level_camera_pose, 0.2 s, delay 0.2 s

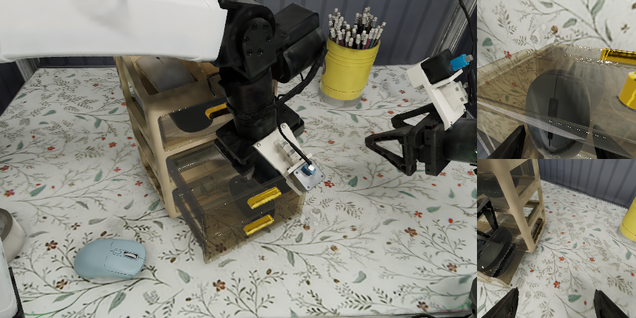R 231 328 393, -63 42 65, 73 4 68, 72. L 45 372 377, 19 96 22, -79 28 -55, 64. Camera 497, 1 70 71, 100 -1 0
R558582348437542565573504568072 L511593344519596522421528445064

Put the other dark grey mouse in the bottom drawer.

L508595342515597518420523444064
